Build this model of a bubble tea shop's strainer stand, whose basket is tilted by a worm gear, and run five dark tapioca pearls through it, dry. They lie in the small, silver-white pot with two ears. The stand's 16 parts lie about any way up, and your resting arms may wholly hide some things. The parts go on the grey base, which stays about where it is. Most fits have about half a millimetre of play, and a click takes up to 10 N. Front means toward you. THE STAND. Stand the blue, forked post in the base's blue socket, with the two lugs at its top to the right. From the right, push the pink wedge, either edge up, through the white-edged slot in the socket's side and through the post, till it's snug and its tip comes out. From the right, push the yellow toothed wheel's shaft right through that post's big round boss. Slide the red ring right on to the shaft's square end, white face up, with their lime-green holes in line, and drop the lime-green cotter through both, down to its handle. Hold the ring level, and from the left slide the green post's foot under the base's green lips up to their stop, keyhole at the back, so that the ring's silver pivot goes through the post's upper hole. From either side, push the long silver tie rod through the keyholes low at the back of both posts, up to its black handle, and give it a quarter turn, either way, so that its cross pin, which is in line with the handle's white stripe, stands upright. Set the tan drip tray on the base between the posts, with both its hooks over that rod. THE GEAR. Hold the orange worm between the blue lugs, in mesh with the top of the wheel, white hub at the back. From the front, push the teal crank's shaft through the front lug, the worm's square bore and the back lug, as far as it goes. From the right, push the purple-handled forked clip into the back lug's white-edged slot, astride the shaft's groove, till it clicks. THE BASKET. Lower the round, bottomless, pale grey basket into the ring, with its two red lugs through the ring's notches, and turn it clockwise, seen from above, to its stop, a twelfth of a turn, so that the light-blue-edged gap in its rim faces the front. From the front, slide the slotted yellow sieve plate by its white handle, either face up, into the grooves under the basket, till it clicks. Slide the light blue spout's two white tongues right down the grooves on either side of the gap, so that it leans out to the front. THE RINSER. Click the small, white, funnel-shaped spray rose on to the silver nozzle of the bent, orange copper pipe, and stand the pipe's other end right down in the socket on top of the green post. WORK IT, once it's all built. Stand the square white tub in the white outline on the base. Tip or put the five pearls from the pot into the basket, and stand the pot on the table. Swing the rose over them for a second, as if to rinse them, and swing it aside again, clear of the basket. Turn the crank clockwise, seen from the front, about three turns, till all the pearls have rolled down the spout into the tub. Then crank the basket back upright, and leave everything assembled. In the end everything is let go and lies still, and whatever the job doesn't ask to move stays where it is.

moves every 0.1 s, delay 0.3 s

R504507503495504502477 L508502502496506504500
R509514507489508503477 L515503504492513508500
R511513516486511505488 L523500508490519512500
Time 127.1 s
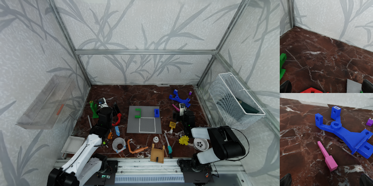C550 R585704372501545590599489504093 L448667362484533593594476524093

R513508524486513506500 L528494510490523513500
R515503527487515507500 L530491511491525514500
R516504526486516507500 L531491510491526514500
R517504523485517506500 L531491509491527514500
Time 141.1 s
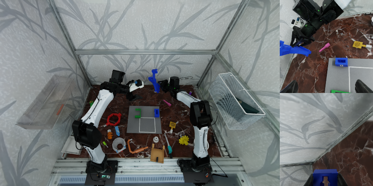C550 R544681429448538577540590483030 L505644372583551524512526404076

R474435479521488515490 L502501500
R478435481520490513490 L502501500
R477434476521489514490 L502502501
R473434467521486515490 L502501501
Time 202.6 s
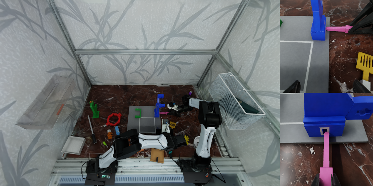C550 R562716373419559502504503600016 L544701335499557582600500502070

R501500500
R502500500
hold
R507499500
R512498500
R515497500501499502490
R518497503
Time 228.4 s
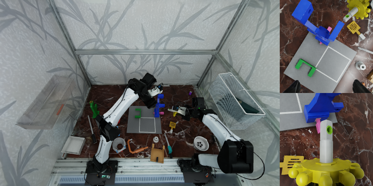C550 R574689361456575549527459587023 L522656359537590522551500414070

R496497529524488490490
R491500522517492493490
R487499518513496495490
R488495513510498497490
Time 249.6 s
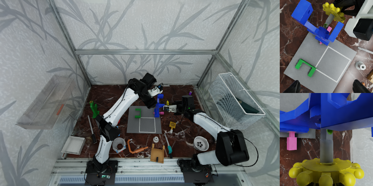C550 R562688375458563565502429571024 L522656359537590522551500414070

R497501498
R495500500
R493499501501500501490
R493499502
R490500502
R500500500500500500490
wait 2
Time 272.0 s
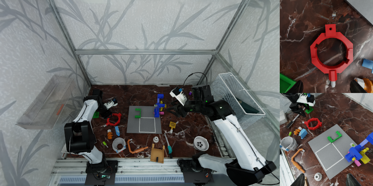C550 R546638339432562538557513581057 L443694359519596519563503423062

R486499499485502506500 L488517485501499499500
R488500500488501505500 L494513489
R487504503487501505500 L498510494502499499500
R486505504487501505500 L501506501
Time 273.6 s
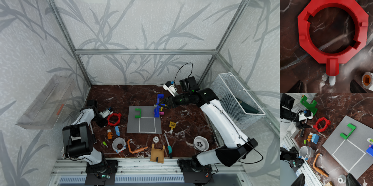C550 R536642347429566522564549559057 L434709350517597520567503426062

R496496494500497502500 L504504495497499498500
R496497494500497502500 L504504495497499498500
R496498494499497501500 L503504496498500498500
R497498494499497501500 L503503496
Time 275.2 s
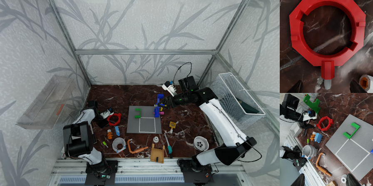C550 R534641346427566519562552559057 L435711349519597517567500426062

L498510506
L498507505
L499507503
L499507502500500502500
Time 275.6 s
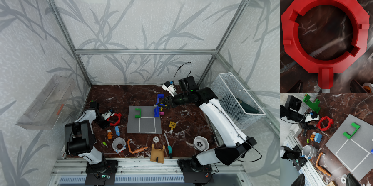C550 R534641346427566519562552559057 L436715349519597517568499427062

L499509500
L499509500498500502500
L498506500
L498503501
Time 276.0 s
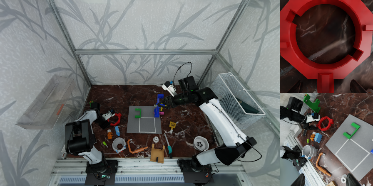C550 R534641346427566519562552559057 L437718349520596518568500426062

L497501501
L497500501
L496501501
L496501501
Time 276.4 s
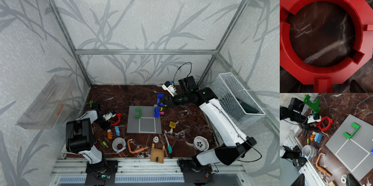C550 R534641346427566519562552559057 L437719349520597516568498426062

L497500501
L497500501
L498500500
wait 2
L500500501500500500460
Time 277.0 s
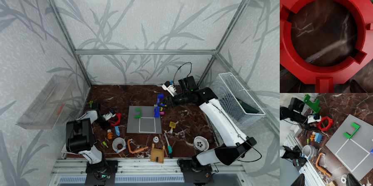C550 R534641346427566519562552559057 L437719349518597516568499426062

L500500501500500499460
L500500501500500499460
L500500501500500499477
L501499501500500500479
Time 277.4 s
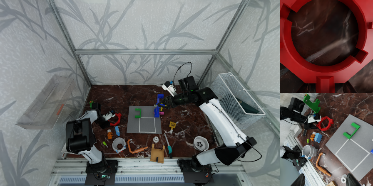C550 R534641346427566519562552559057 L437720349518597516568500426033

L501499501500501499479
L500499501500500499479
hold
L501499501
L501499501
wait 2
L501499501
L502499501
L501499501
hold
R499501503501501500500 L502490496498501499490
R498501505502501500500 L503480491495501499490
R497502505 L505469495498503498490
R496504504 L508462499502505498490
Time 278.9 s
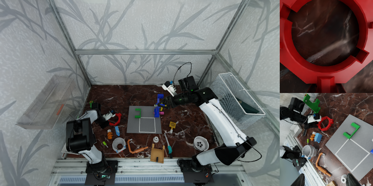C550 R534641346427566519562552559057 L437720349518597516568499426022

R496506504 L514458506508508498490
R496507503 L519457512512511498490
R498508502 L519465512511511499490
R498509502 L520466515513512499490
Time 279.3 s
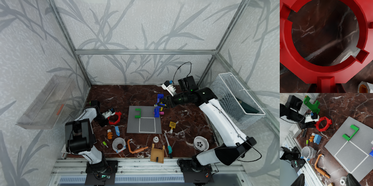C550 R534640347427565521562550561057 L438712350520597514566497425022

R498510502 L521466517515512499490
R497510502 L520466517515512499490
R497510502 L523462518517513498490
R497510502 L525459519519514498490
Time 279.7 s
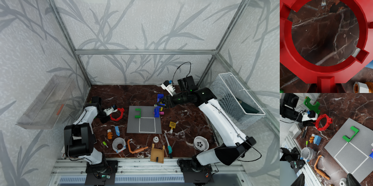C550 R533641347427565522562549561057 L443703354524595521558504419022

R498510502 L524461517518513498490
R497510502 L527459517520514498490
R497510503 L529457517521514498490
R497509503 L525462514519512498490
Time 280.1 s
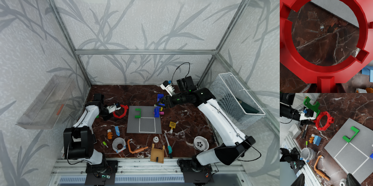C550 R532641347427565521562549561057 L451695358529591529547512413022

R496511503498502500500 L528460514520513497490
R494512503 L530459514521515497490
R495511502 L524465512519512498490
R495509502 L528463511521514497490
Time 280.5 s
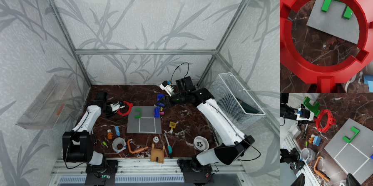C550 R531642348427565521562549561057 L459688361535586536536523409022

R496510503 L531462510523515496490
R495511502 L537461509525517495490
R496510501 L542462507526519494490
R496509502 L541467504526518494490
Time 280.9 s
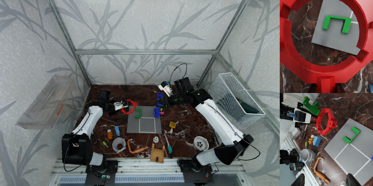C550 R530644348427565522562549561057 L467682363542581541524534409022

R497509502 L539472501525518494490
R497510502 L539475498526518494490
R496511502 L539475497527518493490
R496511502 L538476493526518493490
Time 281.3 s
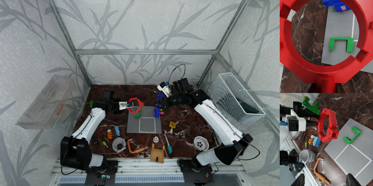C550 R528645348427565522562549561057 L479675363554570546509549414022

R496510501 L536477491525517493490
R498509501 L525477495520512494490
R498509501 L522477494519510494490
R498509502 L519477494518509494490
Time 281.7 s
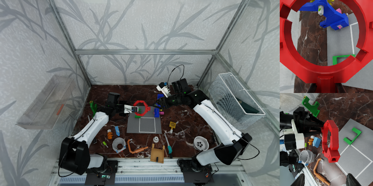C550 R527646349427565522562549561057 L491674360566560546496563422022

R498510501 L518480492518509494490
R498509501 L517481492516508494490
R499510501497500500500 L513482494514506495490
R499509500 L510483495512505495490
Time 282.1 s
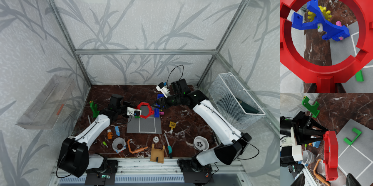C550 R526646349427565522562549561057 L498672358573553544490571431022

R499509500 L508485495511504496490
R499508499 L507487494509503496490
R499508498 L507488493509503497490
R499508498 L506487494508502497490
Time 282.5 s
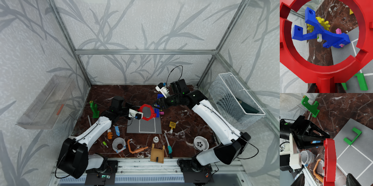C550 R526647349427565522562550560057 L502672355577549542487576436022

R499507498 L504486497508502497490
R499506498 L502486499508501497490
R499505498 L501486500507500497490
R499504498 L501487500507500497490
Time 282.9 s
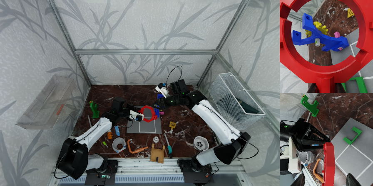C550 R526648349427565521562550560057 L504673353578548540486577437022

L501487500507500497490
L501487499507500497490
R500498498 L501488500506500497490
R500498498 L501491501504500498490
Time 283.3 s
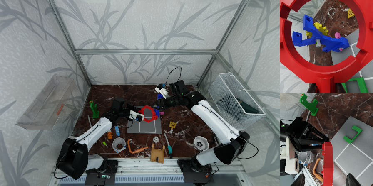C550 R526650349428566521563550559057 L504672353578547540485577438022

R500498498 L500496501
R501498499
R501498499
R501498499
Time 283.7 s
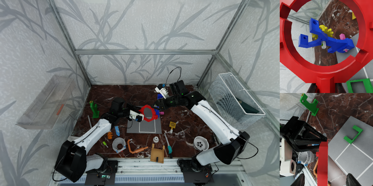C550 R526650349427566520563551559057 L504669353580543543487581443022

R501498499
R501498499
hold
hold
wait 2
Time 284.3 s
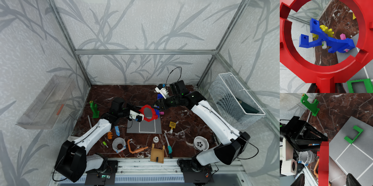C550 R526649348427565520562551559057 L504669353580542543487581443022

R495499504500502499500
R491498507502504498500
R486502509502503498500
R485505513503503499500
R485508515502503500500
R485512515502503500500
R489512512
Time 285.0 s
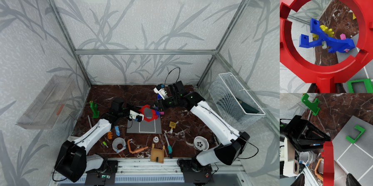C550 R523649347427566520563551559057 L504669353580542543487581443022

R490515512
R491515512
R490516512
R492515511
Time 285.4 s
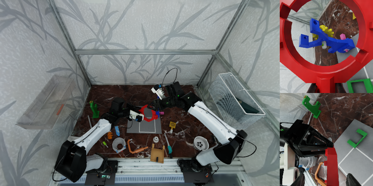C550 R520650349427564522562550560057 L504669353580543543487581443022

R492515509499501497500
R493515508498501497500
R492516506498500497500
R493514506
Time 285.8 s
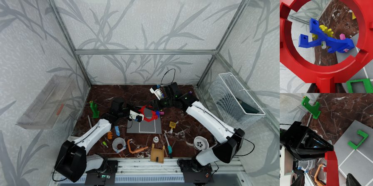C550 R518652349426564522562550560057 L504669353580543543487581443022

R495512506
R496510507
R497511507
R498511507
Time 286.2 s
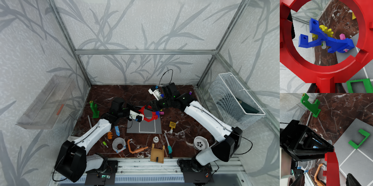C550 R516654349427565521562551560057 L504669353580543543487581443022

R497511507
R498510506
R499506504
R500502502
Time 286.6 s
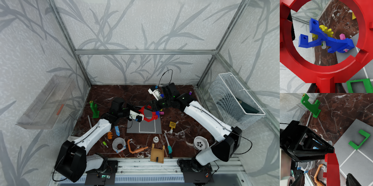C550 R515655350427565521562550560057 L504669353580543543487581443022

hold
hold
hold
hold
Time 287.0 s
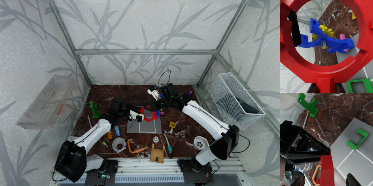C550 R515657351428567521563550559057 L504669353580543543487581443022

R500499499500500500460
R500499499500500500460
R500499499500500500462
R501500500500500500479
R501500500500500500479
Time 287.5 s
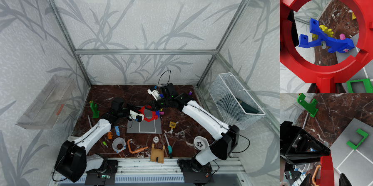C550 R515657351428566521563550559030 L504669353580543543487581443022

R501500500500500500479
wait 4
L500500500500500500535
L500500500500500500535
L500502497499501501528
R500498500 L499504495498502501500
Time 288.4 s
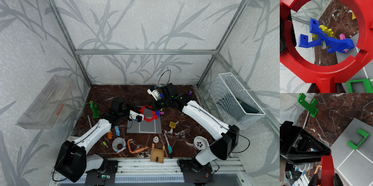C550 R515657351428566521563550559022 L504669353580543543487581443025

R500498500 L492502490498502502500
R500498499 L486500487498502502500
R499498499 L483499486498502502500
R499498499 L486504490498502503500
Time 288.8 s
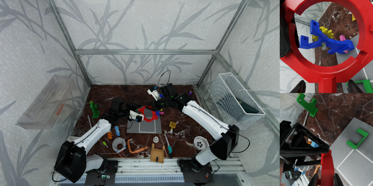C550 R515657351429567521564550559022 L505669352581542541487581443056

R500498500 L483503493498500503500
R500498500 L478499495499498503500
R499498499 L481498497500498502500
R499498499 L489501497
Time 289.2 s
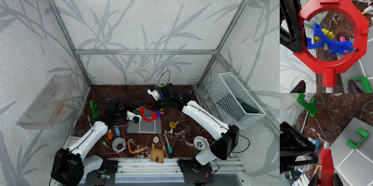C550 R515657351429567521564550559021 L501665349582541541488581443056

R499498500 L497507497499501503500
R500498500 L497510499498501503500
R500498500 L497509500499500503500
R500498500 L497508500499500503500
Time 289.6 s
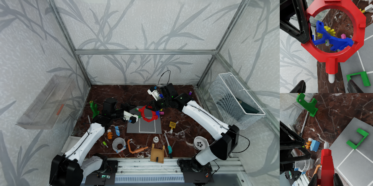C550 R515657351429567521564550559021 L496662348581540543489582444056

R499498499 L497508501
R499498499 L498506501
R499498500 L498505502
L499504502
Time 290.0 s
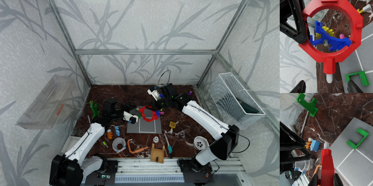C550 R515657351429567521564550559021 L496663347581541542488582444056

R500498500 L499503502
L500502501
L500501501
hold
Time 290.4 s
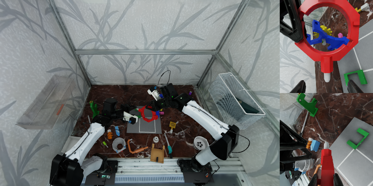C550 R515657351428567521564550559021 L496664347580542542487581443056

hold
hold
hold
hold
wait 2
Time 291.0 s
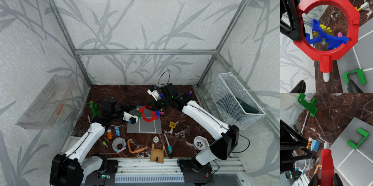C550 R515657351428567521563550559021 L496665348580543542487581443056

hold
R509492495500498500490 L497499495499502500506
R518487489499496499490 L493499490498503500506
R518479494506494501490 L490497488498503500500
R514474500514492503490 L489492487499503500500
R504477506521489503490 L491489488499503499500
R497483511525487502490 L493488490499503499500
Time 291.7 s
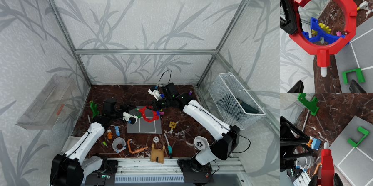C550 R517655350428567519563550559022 L494666347579544542486580441061

R492488515528487502490 L495486493498503498500
R490490517530487502490 L497482495497502497500
R490493517530487502490 L498479497496502497500
R491495515529487501490 L498479498494501496500
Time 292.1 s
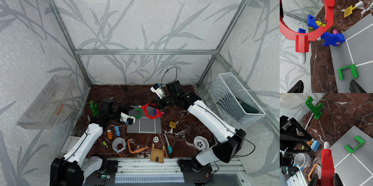C550 R520650351425562522557543570022 L491666346579546541486578439061

R492494515530488501490 L499479500491501496500
R492494514530489500490 L499479501488500496500
R493495513530489500490 L500476504487500495500
R493493513530490500490 L500475504486500495500
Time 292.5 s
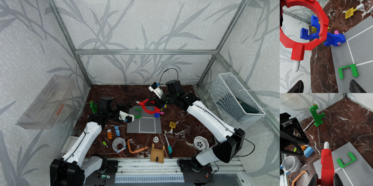C550 R516646356420553528545521587022 L490662346579547540487576436061

R493492512531490500490 L500475504485499495500
R494492511531491500490 L500476504484499495500
R495492510531491500490 L499476503484499494500
R496491510531492499490 L499477503484499494500
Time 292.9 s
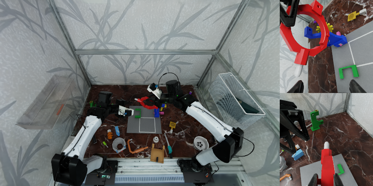C550 R514645359417545532535498594022 L489656350579549537490569429061

R496490509532493499490 L499478502484499494500
R497489509532493500490 L499478502484499494500
R497491507532493499490 L498478501484499494500
R498490507532494499490 L498479501483499494500
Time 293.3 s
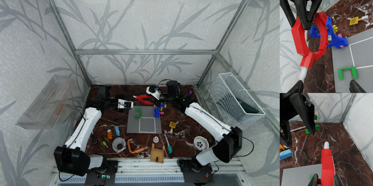C550 R512643362414537535526473593022 L489650355579551533495560421061

R498489506532495499490 L498479500483499494500
R499490506532495499490 L498480499483498493500
R500491505532496499490 L498481498483498493500
R500491505533497499490 L498481498484498493500
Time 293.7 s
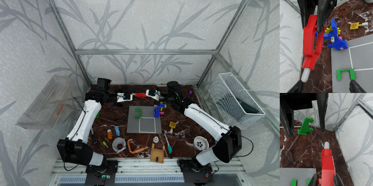C550 R511642363412529537520452585022 L488645358580552530498552415061

R500492504533497499490 L499481499484498493500
R501491503533498499490 L498482500485498493500
R501491502533498499490 L500485500486498493500
R502492502533499499490 L501487500487498494500
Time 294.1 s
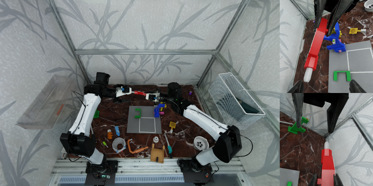C550 R510640365410520538514430570021 L487640361581553527503541409061

R503493501533500499490 L503489501489499495500
R504495501533501499490 L503490503492499496500
R504497500533501499490 L504493503495499496500
R505497499534502499490 L506495503497499497500
